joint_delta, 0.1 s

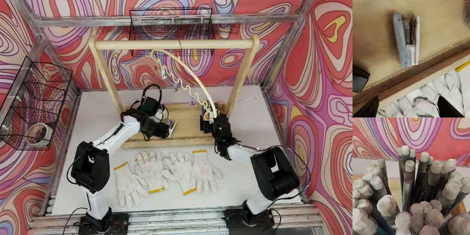R joints 21 94 41 32 11 3, 440 -176 139, 93 14 -35, 15 -99 2, 80. L joints -30 108 87 -48 10 -9, 369 63 116, 22 -33 -92, -39 -89 22, 72. Camera -128 2 987, 55 -2 -83, -4 -100 -1

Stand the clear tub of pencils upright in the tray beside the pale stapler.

R503513482585511504459 L500500500500500500501
